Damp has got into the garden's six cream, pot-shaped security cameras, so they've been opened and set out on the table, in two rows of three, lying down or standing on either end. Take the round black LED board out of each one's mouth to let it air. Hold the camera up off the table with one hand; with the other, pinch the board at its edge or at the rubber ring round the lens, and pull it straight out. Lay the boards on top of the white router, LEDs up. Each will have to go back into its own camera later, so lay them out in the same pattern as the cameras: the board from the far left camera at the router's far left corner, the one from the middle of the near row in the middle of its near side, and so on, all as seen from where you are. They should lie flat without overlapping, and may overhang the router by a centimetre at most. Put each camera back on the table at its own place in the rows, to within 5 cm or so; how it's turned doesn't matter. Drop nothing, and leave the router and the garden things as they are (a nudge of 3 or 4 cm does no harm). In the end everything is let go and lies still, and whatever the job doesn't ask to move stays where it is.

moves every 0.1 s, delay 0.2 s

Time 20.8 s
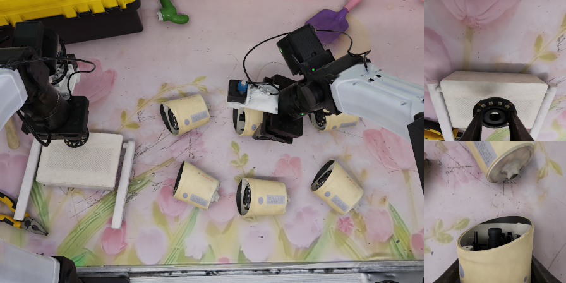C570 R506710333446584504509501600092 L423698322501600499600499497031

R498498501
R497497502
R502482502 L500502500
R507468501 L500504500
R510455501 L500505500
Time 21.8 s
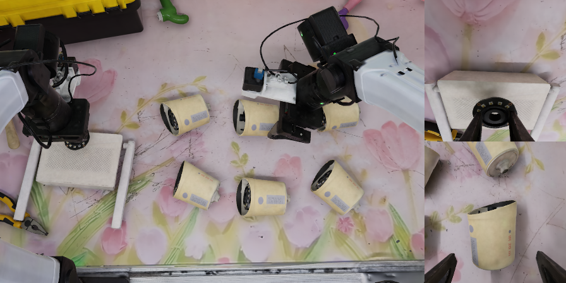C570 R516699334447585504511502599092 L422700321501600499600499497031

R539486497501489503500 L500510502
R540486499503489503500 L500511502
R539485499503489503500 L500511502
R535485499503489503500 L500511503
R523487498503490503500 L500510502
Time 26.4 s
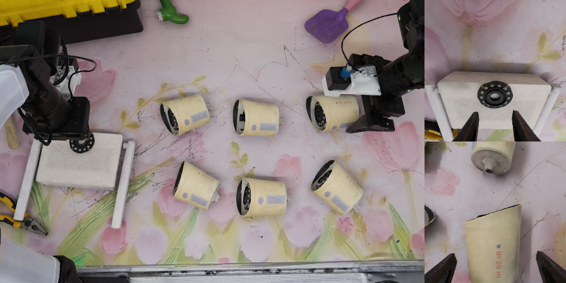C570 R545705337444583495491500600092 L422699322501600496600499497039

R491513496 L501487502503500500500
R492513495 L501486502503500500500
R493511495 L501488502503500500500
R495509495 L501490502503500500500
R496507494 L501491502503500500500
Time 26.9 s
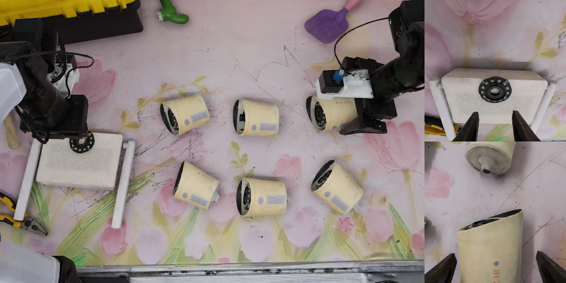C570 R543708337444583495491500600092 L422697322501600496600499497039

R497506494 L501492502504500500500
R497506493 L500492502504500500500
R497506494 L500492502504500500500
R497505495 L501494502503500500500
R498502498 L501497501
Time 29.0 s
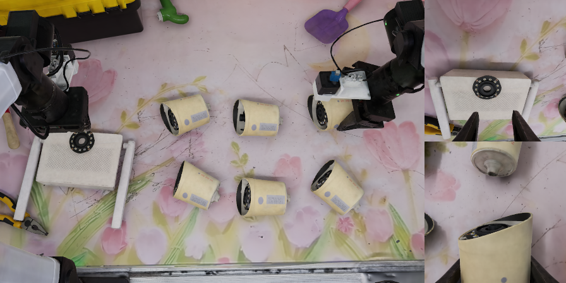C570 R542704336446584492491503600063 L426692324508600501600492500039

R485444498501500504490 L532490499496494483500
R473448498501501507490 L534489500496494482500
R463455496500502510490 L535490500496494481500
R455462493499502513490 L535490500496494481500
R466469496499503511490 L527493499496495485500
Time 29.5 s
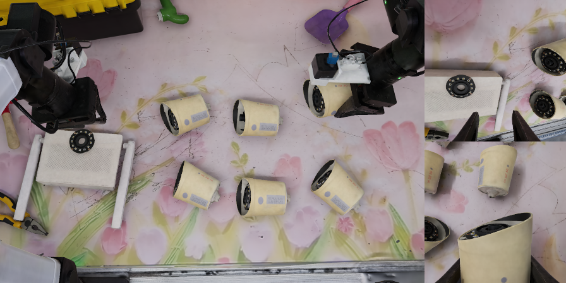C570 R536692335444583492490503599063 L436687325525597501597475506039

R465468500501504512490 L527492500496495485500
R462466503502504514490 L528491501496495484500
R453463503503504516490 L532489501496494482500
R462466503503502514490 L526491501497496486500
R461471503503503514490 L527490503498495485500
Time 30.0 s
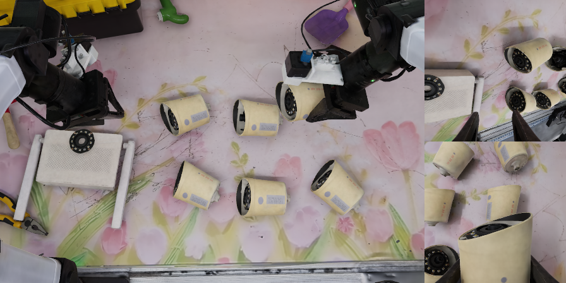C570 R523688332438577488492508599063 L445684325541591501590459513039

R459475504502504515490 L529489504498495484500
R452478502502504517490 L533486505499494482500
R462479501502502515490 L526489504499496486500
R462482502502502515490 L526489503499496485500
R460485505503503516490 L528489503498495484500
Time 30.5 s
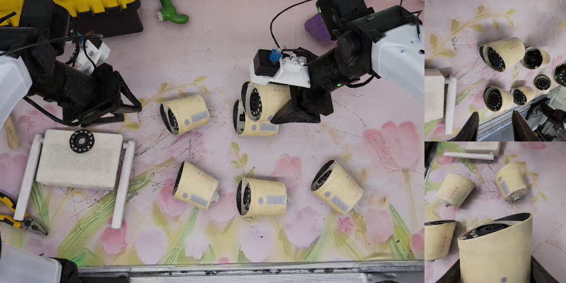C570 R508687329430571488493511599063 L454680326555584502582446518039

R456490503502503516490 L530488502498495483500
R461489502502501514490 L526491501498496485500
R465488506502501514490 L522492501498496486500
R471490508502502513490 L520493501498497487500
R473494505501501512490 L519494500498497488500
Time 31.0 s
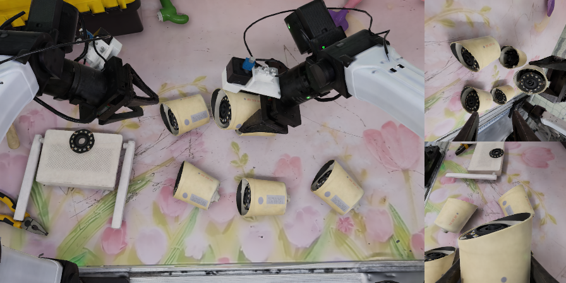C570 R496688328423563490495510599063 L461677327566575504572435524039

R475494503501500511490 L518494500499498489500
R477492504502500510490 L516495499499498491500
R481490505502500509490 L513495500499499492500
R483490504502500509490 L512496500499499492500
R484491503502499509490 L511497500499500493500
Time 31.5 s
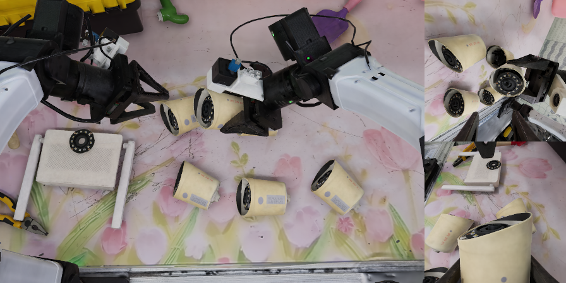C570 R489690328419558491497511599063 L466675327572569506566430527039

R484492502502499508490 L511498499499500493500
R484492502502498508490 L511498498499500493500
R487491502502498507490 L509499498499500494500
R490490503502498507490 L507499498500500495500
R493489503502498506490 L506499498500501496500
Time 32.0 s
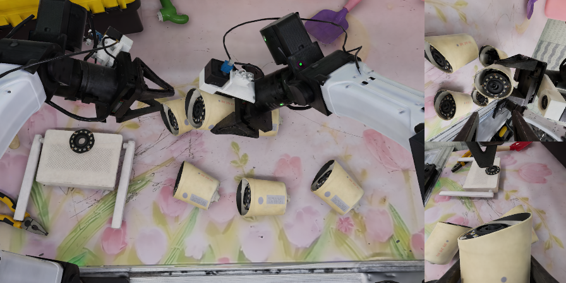C570 R485691328418556492498512599063 L468674328575566507562427529039

R493488503502498506490 L505500497500501496500
R494489503502498506490 L505500497499501496500
R494489503502498506490 L505500497499501496500
R495490503503499505490 L504500498500501497500
R496492503502499504490 L503500499
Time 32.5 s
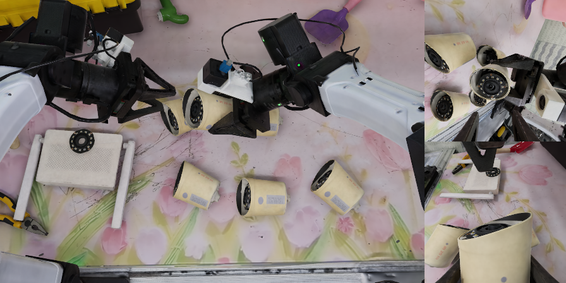C570 R484690328416554491497512599063 L469674328576565507560426529039

R497494502
R499496501
R500498502
R500498502
R500499502
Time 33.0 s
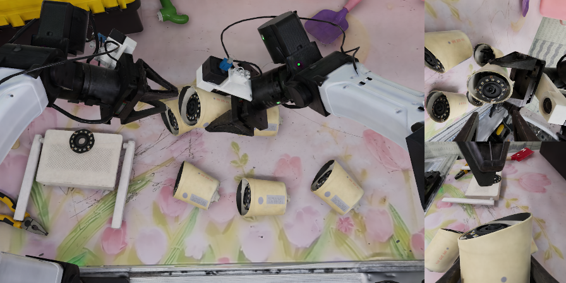C570 R483688329414551491496511599063 L470674328577563507559424528039

R500499501
R500499501
R500499501
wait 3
L505507500499501500500
L510513500498502500500
L513516501498502499500
L510516503
L509516505
L508514505
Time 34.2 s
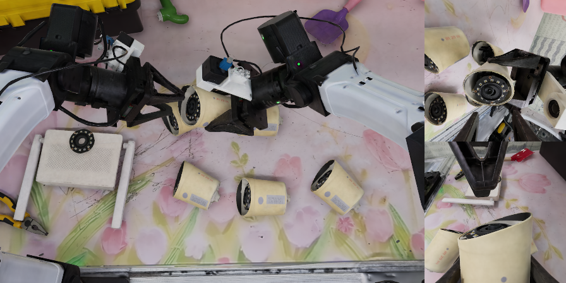C570 R483688329414551491496510599063 L473676326578562505559424527039

L509513505
L508513505
L507513505
L506513505
L504512504
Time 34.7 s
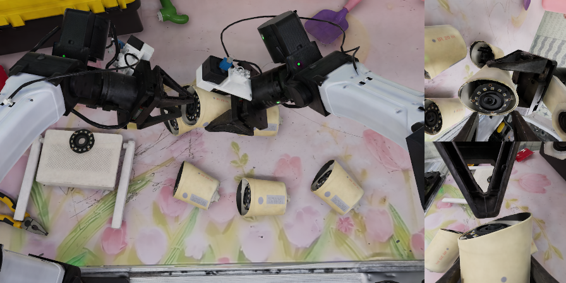C570 R483688329414551491496510599063 L476678327579561505558423527039

L503512505
L501511504
L500510504
L500510503498500502500
L499510504498500502500
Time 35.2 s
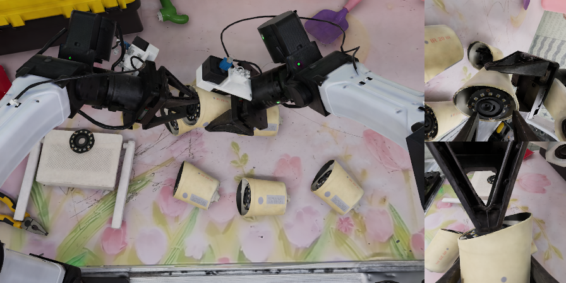C570 R483688329414551491496510599063 L478679327579561505558423527039

L500510504
L499507503
L499502503
L500498503
L500498503
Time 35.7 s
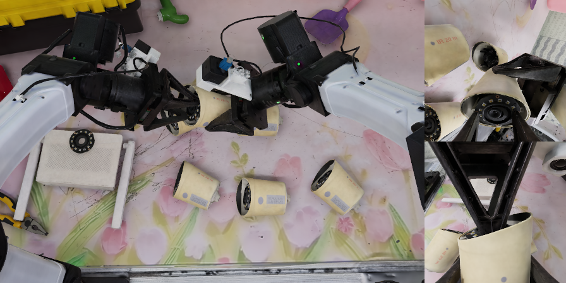C570 R483688329415551491496510599063 L477682327578562503559425529039

L500498503
L500498502
hold
hold
hold
hold
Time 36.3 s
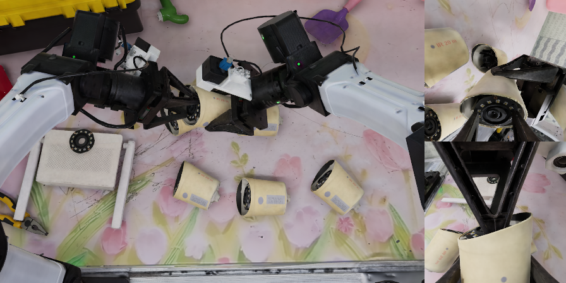C570 R483688329415551491496510599063 L477681328578562504559424528039

L501501500
L503503500
L503502500
L502501500
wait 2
L501500500500499500461
L501500500500499500461
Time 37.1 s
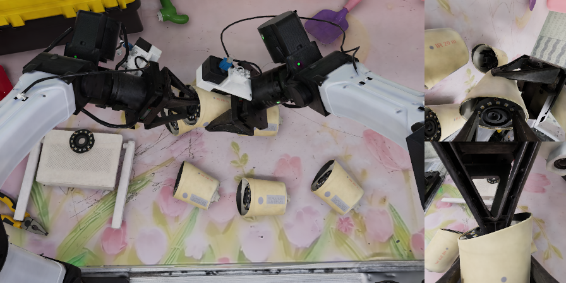C570 R483688329415551491496510599063 L478682328578563504559424528039

L501501500499499500468
L501501499499500500468
L501501499500500500468
R501500500 L496497499
R502501500 L492494499
R504502500 L486489498
R505504500 L481484497
R507506499 L475479497
R511511499 L469475497
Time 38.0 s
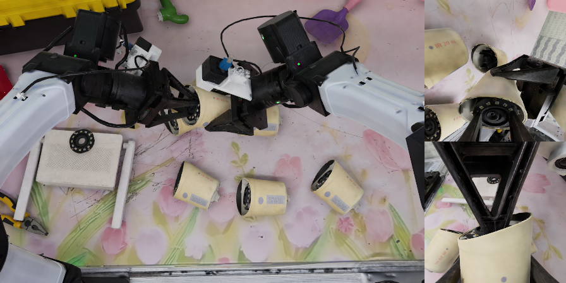C570 R483687329414550491495509599063 L477681328578562503559424527032

R527507500498503493490 L461481496498494506490
R540501501498505490490 L459488493496491511490
R536498499499505490490 L472493488496494510490
R537490497500504490490 L476500489494493512490
R539489495500504489490 L477506491494490514490
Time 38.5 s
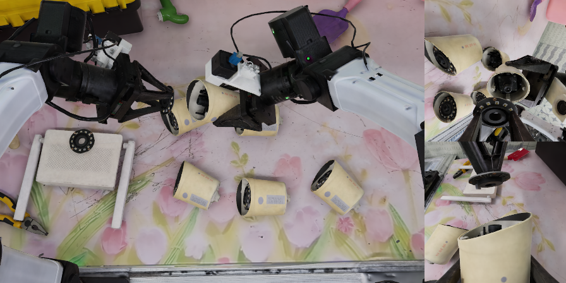C570 R490686332415553494499509600063 L466677328573568506562429534032

R534494495499503489490 L480505493495491512490
R537491497500504489490 L479506493494489513490
R539487499500504488490 L477510491492488515490
R534489498500504490490 L480510490493489513490
R538493499500504489490 L478512489492488514490
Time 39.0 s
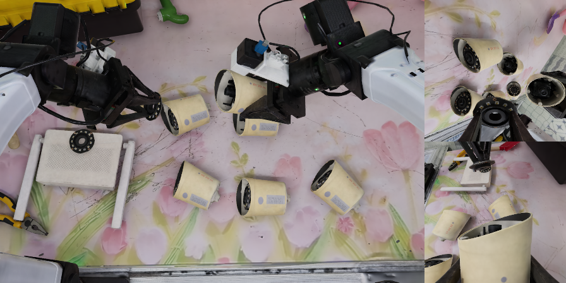C570 R502680332421561499506509599063 L460680327561578509568442544032

R543500497500504488490 L476514488491487515490
R536504496499503489490 L480512488492489513490
R536513497500503489490 L480513487492489514490
R535521496500503489490 L479513487492488515490
R530522496500502491490 L481510488493490513490
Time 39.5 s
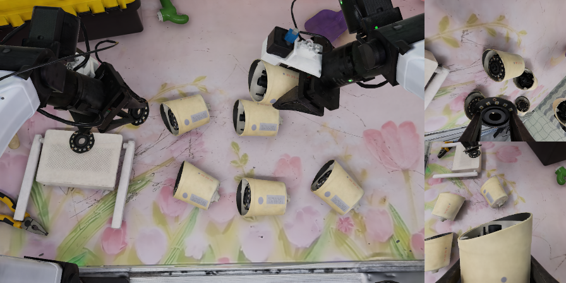C570 R515678335428569505514507599063 L453684327547588511569456557032

R534529494499503490490 L479512487492488514490
R535532495499503490490 L477513486491487515490
R529528494499502491490 L480512486492489513490
R531529496500502491490 L478514486491489515490
R532531497501502491490 L476516485490488516490
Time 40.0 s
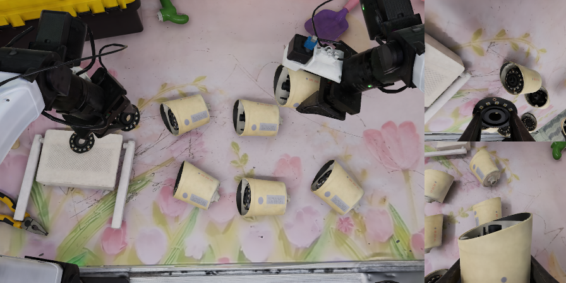C570 R526686335435575509520506598063 L448688326531595511566470569032

R529530496500502492490 L479515485490489514490
R529533496500502491490 L477518485489488515490
R525534497500502492490 L477518484489488515490
R524535496499501492490 L478517484489489515490
R519535495498501494490 L481520484490491512490
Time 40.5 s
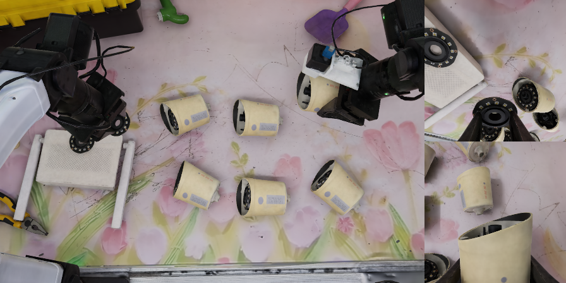C570 R536694337441580514524501597063 L442692325516598508560484579032

R513534494498500495490 L484522484491494510490
R509533491497499496490 L487523485492495508490
R508530491496499496490 L489520488494497507490
R507526492497499497490 L491516491496497505490
R507525492496500497490 L492514492496498505490
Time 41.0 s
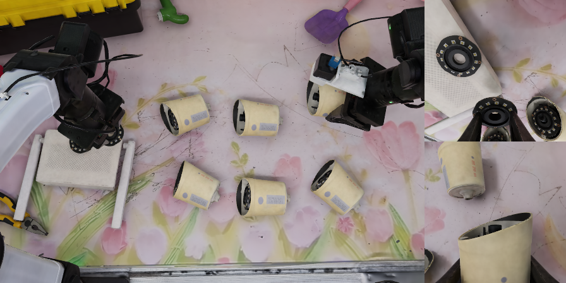C570 R540701337444581516526499597063 L439699323506600502554495584032

R507525490496500497490 L492513492496498504490
R507525490495500497490 L492513492496498504490
R508525489495500497490 L492513490495498504490
R507523489495500497490 L492511490495499504490
R507520488495500497490 L493509490495499504490
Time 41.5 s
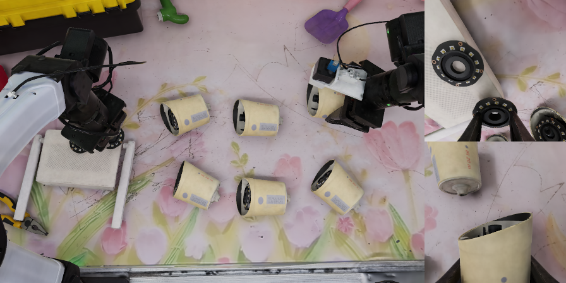C570 R540704338445582517526498597063 L438703323504600502552496585032

R506518488495499498490 L493506490496499504490
R506517488495499498490 L493505490496499503490
R506517487495499498490 L493505489496500503490
R505517487494499498490 L494504489495500503490
R504515488495500498490 L494503490496500503490
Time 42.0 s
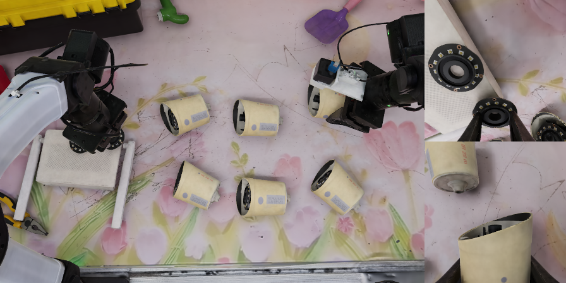C570 R541706338445582517526497596063 L438704323502600502552497586032

R503509493497500498490 L495502492497500502490
R502503496 L497501494497500501490
L498500495
L500499498
hold
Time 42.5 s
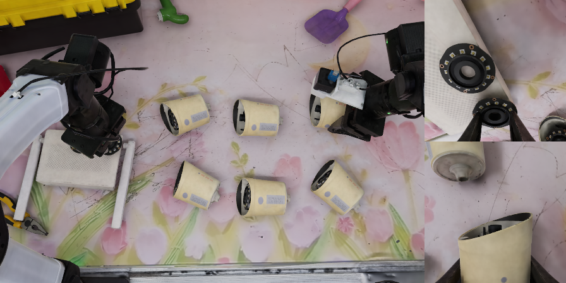C570 R542709335447583514526501597063 L437705320500600499552501586032

hold
hold
L501499502
L501499502
L501499502
L501499502
L500499502
L500499502
L501499502
L500499502
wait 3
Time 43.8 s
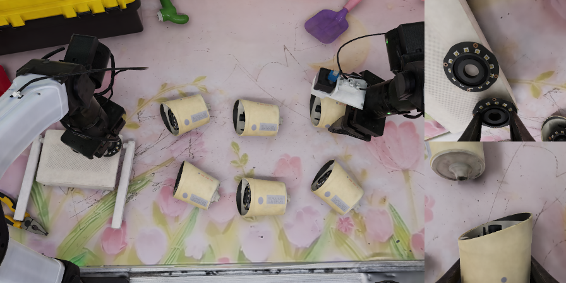C570 R542709335447584514526501597063 L437705320500600498552502585032

hold
R500499501500500500531 L500500501500500500514
R500499501500500501531 L500500501500500500508
R500499501500500500527 L500500501500500500506
hold
hold
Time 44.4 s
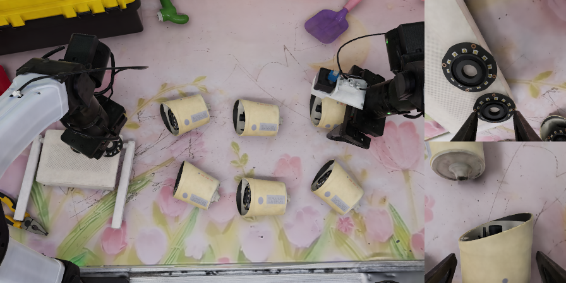C570 R542709335447584514526501597092 L437705321500600498552501585040

hold
hold
R502486499 L504479499501502499500
R505473498 L508458499502504498500
R508460498 L520454499504510495500
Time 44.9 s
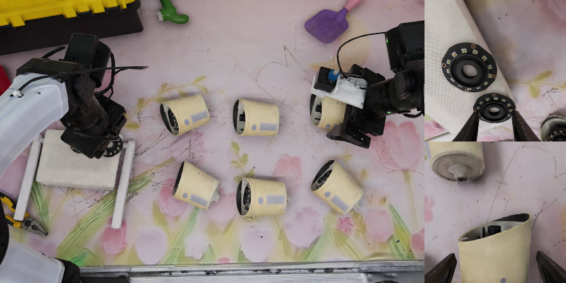C570 R542709336447584513526501597092 L437704321500600498552502585039

R510453497 L531459495506516493500
R509456488500501501500 L539473489505521492500
R508462479498502501500 L540481488504522491500
R505477465497507501500 L540481493506522490500
R503488459497511501500 L541478497508522489500
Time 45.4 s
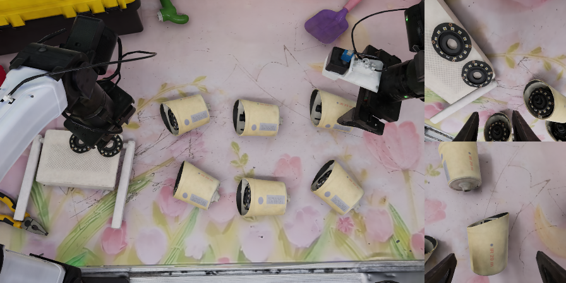C570 R545693336447583517528498596092 L447692321507600503567493574039

R501501452496514501500 L542476499509523489500
R501508455496516500500 L544476500510523488500
R500511459498517500500 L544476500510523488500
R499511462499518500500 L544476500511523488500
R500510464500519500500 L545475502511523487500
